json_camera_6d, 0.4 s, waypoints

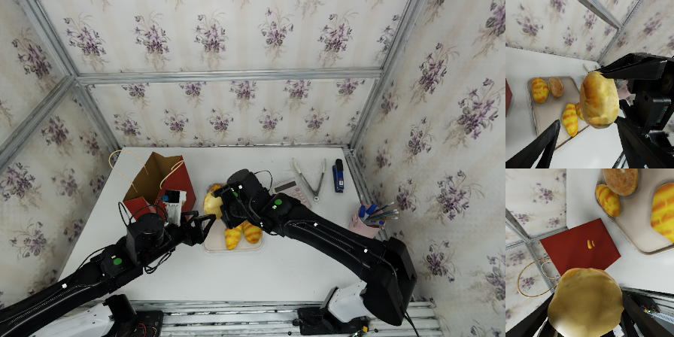R -102 104 729, -66 4 75, 31 92 22, 71. L -141 137 710, 62 -34 71, 76 3 -65, 74. Camera 862, 0 -66 -75
{"right": {"position": [-0.102, 0.104, 0.729], "rotation": [0.682, -0.381, 0.624, 0.312, 0.924, 0.223], "gripper": 0.071}, "left": {"position": [-0.141, 0.137, 0.710], "rotation": [-0.201, -0.940, -0.274, 0.759, 0.027, -0.650], "gripper": 0.074}}

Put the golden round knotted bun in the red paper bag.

{"right": {"position": [-0.102, 0.105, 0.731], "rotation": [0.682, -0.381, 0.624, 0.317, 0.923, 0.218], "gripper": 0.056}, "left": {"position": [-0.119, 0.110, 0.716], "rotation": [-0.232, -0.925, -0.301, 0.742, 0.031, -0.670], "gripper": 0.074}}
